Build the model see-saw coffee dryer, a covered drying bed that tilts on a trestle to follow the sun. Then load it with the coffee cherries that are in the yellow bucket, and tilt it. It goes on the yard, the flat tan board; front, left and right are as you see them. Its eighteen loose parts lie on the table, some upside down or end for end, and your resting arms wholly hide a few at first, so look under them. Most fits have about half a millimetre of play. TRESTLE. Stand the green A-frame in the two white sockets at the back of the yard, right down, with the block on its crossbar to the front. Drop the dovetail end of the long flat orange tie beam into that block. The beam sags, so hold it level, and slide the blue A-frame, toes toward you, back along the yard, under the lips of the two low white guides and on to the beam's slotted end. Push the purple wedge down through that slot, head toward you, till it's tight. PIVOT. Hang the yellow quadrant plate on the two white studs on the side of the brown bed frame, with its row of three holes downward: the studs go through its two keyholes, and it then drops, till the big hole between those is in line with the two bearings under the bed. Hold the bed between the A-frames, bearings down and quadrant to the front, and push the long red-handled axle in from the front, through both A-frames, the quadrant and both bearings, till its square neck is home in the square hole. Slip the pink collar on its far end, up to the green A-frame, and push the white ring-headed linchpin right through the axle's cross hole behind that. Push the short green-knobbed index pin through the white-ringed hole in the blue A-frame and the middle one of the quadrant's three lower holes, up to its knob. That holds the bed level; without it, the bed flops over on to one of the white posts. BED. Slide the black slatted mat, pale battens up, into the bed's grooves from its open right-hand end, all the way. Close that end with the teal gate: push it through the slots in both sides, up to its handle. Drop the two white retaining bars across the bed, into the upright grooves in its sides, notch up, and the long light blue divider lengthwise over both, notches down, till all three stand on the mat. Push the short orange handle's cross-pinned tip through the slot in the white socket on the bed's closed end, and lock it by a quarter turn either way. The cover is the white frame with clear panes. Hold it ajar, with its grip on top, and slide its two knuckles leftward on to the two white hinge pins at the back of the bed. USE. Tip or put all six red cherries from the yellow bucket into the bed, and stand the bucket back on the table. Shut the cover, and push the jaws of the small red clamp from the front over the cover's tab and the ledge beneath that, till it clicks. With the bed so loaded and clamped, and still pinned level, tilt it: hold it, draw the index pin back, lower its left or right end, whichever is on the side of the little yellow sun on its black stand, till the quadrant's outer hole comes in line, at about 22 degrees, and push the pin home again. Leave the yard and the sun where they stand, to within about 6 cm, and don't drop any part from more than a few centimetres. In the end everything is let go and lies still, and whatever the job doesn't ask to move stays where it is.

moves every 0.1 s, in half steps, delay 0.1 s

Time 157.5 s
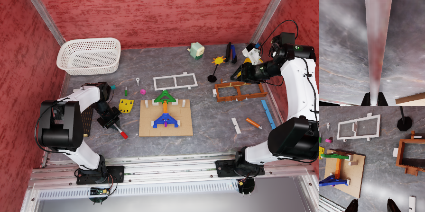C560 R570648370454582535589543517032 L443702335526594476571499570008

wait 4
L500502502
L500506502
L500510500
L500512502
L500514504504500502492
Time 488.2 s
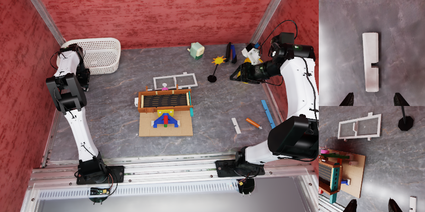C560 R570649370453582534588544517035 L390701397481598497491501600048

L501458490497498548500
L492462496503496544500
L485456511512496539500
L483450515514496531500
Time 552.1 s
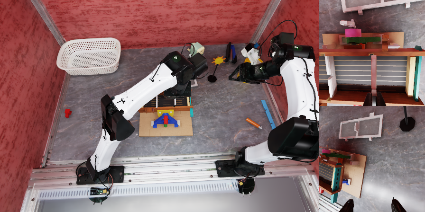C560 R569648370453581534588544518043 L509662356497597526600503500004

L492506494501498482496
L492486496504498472496
L496476498506498474496
L502476498505498480496
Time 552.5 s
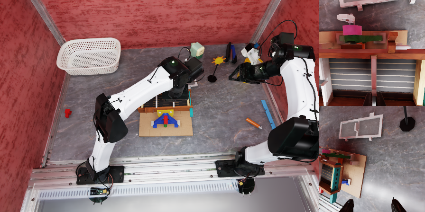C560 R569648370453581534588544518043 L508667356500597525600500501004

L504478498505500486496
L502482496503500490496
L500480496503500490496
L500476496503500490496
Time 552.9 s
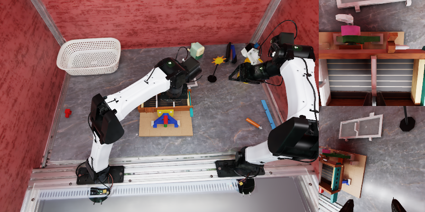C560 R569648370453581534588544518043 L508667356503597526600497501004

L500476496503500490496
L500476496503500490496
L500476496502500492496
L502482496502500494496
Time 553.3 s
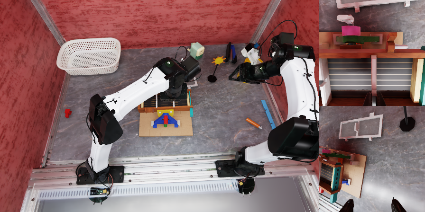C560 R569648370453581534588544518043 L508666356505596526600495501004

L502494498
hold
L500506498
L498506498
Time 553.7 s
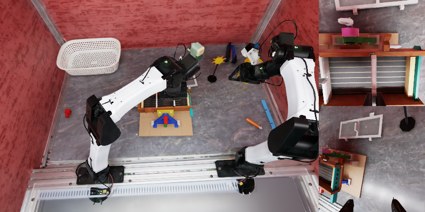C560 R569648370453581534588544518043 L508664356508596528600492501004

L498506498
L498506498
L498506498
L498506498
L498504498
L498504498
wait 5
L498504500496500500496
L498504500494500498496
L498502500494500498496
hold
hold
hold
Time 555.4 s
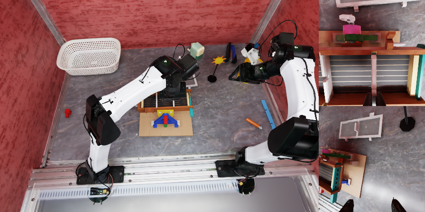C560 R569648370453581534588544518043 L507664355508596525600492501004

L504500504
L502500504
L502500504
L504500504
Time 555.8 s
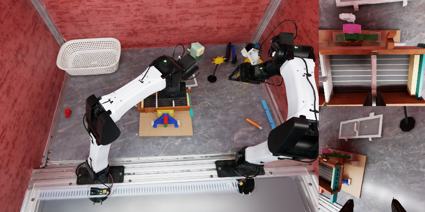C560 R569648370453581534588544518043 L507664355508597524600492501004

L504500502
L504500502
hold
hold
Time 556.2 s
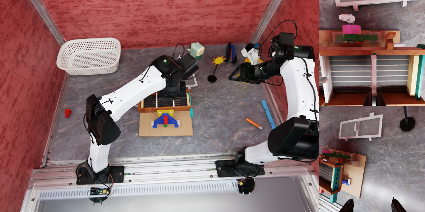C560 R569648370453581534588544518043 L507664356508597524600491501004

hold
hold
hold
L502498502
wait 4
L498502500500502500496
L498504500
L498506500
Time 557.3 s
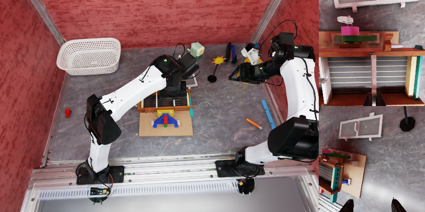C560 R569648370453581534588544518043 L508664356509597525600491501004

L498508500
L498512500
L498512500
L500510500
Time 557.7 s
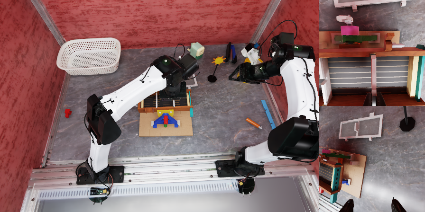C560 R569648370453581534588544518043 L508665356508597524600492500004

L500508500
L500508500
L500506500
L502504500
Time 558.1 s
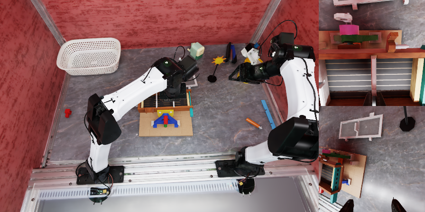C560 R569648370453581534588544518043 L508667356507597524600492500004

L502504500
L502504500
L502504500
L500502498
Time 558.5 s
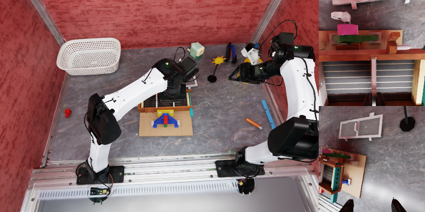C560 R569648370453581534588544518043 L508669356507597524600493500004

L500500500500500500497
hold
hold
hold
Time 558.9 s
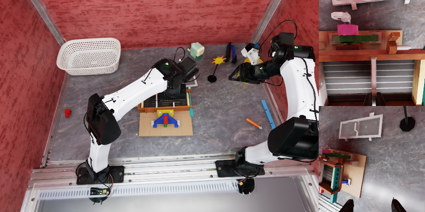C560 R569648370453581534588544518043 L508669356507597524600492500004

hold
R514494501498504492506 L500500500500500500526
R530486502499508484506 L500500500500500500527
R566502502496512470500 L500500500500500500519
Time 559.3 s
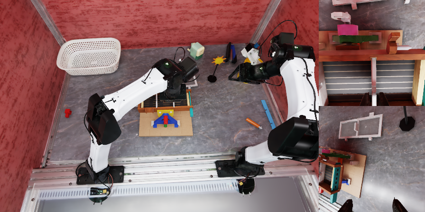C560 R569648370454582534589543518047 L508669356507597524600493500019

R594518502490516459500
R620554495481516451500 L500484496
R635576490473512446500 L498468492
R641592486467506448500 L497452488
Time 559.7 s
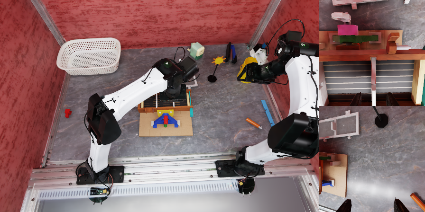C560 R582652371471590533596528507048 L508668356507597524600492500029

R641604482463502450500 L493448482
R633614482462496458500 L475448484496500500500
R629614486464492462500 L457450487492502500500
R621606493472488466500 L428450494488504493500
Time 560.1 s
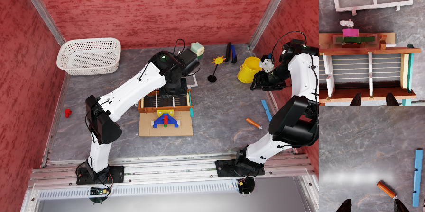C560 R602668368491598515600509500048 L508659356510596525599490500029

R614602499476486471500 L406440500487504487500
R600592504483486477500 L384430499489506481500
R590584507487488479500 L376426489491510477500
R572572506493488484500 L377440479491514475500
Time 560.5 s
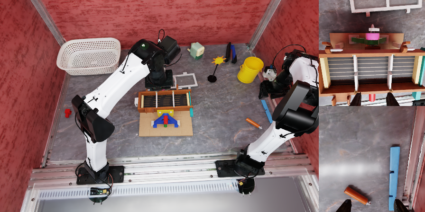C560 R618684368501600502600499502048 L493652359514597519599485502029

R560564508495490486500 L385454475491516475500
R544554507497490488500 L391468474493516476500
R534548506497492490500 L397474472498516474500
R520534501496494494500 L402480470504514474500
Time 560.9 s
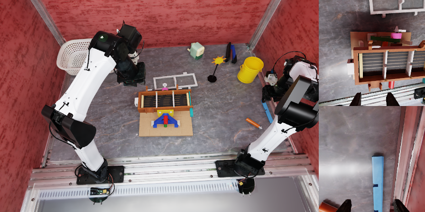C560 R626693369506600501600494505048 L472645360525596516597475503029

R514520499498496496500 L404480470508514472500
R510512495 L407484476516512475500
R506510492 L411488485520510475500
R504508492494496498500 L412496493527510478500
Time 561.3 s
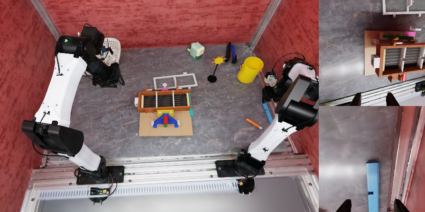C560 R628696370507600502600493506048 L452644358534592517593465504029

R502508492494496498500 L413500507535508480500
R502508492494498498500 L423504517541508486500
R500506492 L434506526543508492500
R498506494 L460508526538510496500
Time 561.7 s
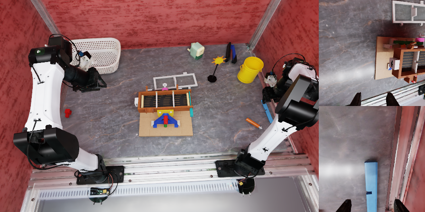C560 R628696370508600501599492507048 L434648358540588527590458504029

R498504496 L478512525534510498500
L495502518526510498500
L503490512522508497500
L508482508518506499500
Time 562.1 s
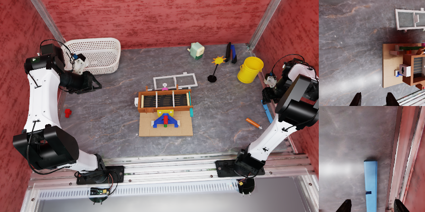C560 R629697369509600500599491507048 L429652361541585534590457499029

L510484503514504497500
L510484501512504497500
L510486499512502497500
L508488498510502499500
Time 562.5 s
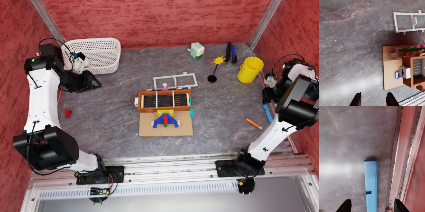C560 R629697369509600500599491507048 L429651362541583537590457496029

L506492498506502498500
L502498502
hold
hold
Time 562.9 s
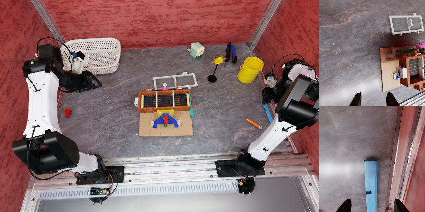C560 R629697369509600500599491507048 L430649361542581540590457493029

hold
L500504500
L500504500
hold
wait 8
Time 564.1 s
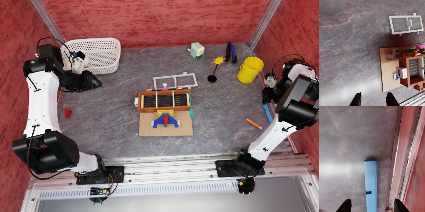C560 R629697369509600500599491507048 L430649362542581540590457493029

hold
R500516500500498502500
R500528502
R500532502
R502530504
R504522508
R506518508
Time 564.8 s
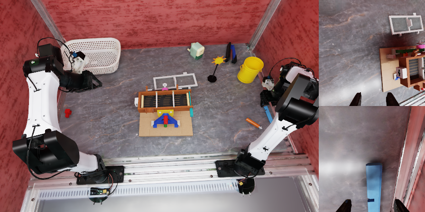C560 R628702368507600498599493507048 L430649362542581540590457493029

R506512508
R504514506
R504514506
R504512504
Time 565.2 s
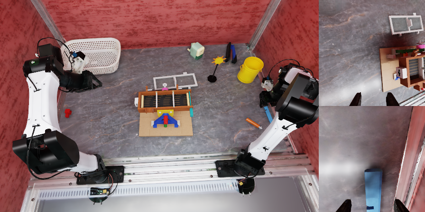C560 R628704369508600499599492507048 L430649362542581540590457493029

R504512504
R504510504
R504508504
R502504504
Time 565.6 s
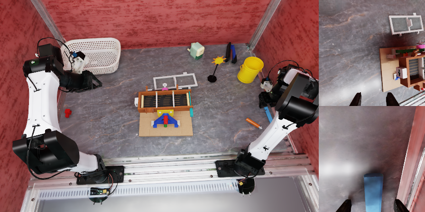C560 R628706369508600499599492507048 L430649362542581540590457493029

R502500504
R502500504
R502500504
hold
R502500504
hold
R502500504502498500460
R502500504502498500460
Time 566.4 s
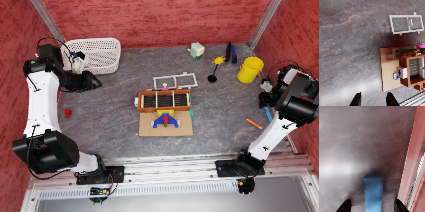C560 R629706369508600499599492507039 L430649362542581540590457493029

R502500502502498500470
R502500502502500500482
R502500502502500500482
R502500502502500500482
